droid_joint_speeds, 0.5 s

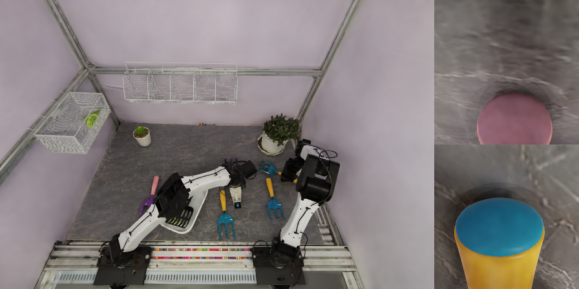R joints -21 120 84 -53 -10 98, 375 -421 18, 8 15 -99, -87 50 1, 55. L joints -60 145 125 -54 -15 117, 318 -151 23, 34 -11 -93, -7 99 -14, 24. Camera -120 -46 889, 63 -2 -78, 0 -100 2

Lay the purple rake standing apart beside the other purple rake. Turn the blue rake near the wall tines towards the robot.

[0.00, 0.00, 0.00, 0.00, 0.00, 0.00, 1.00, 0.00, -0.01, -0.02, 0.00, -0.01, 0.01, 1.00]
